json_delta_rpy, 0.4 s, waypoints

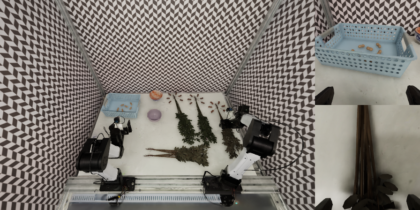R 374 -444 30, 36 2 -93, 5 -100 0, 95. L 363 326 101, 96 11 -24, 12 -99 0, 95. Camera -115 55 888, 63 2 -78, 0 -100 -2

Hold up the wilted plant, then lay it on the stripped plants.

{"right": {"position": {"x": -11.7, "y": 5.6, "z": -18.9}, "rotation": {"roll": 0.3, "pitch": 0.5, "yaw": 0.2}}}
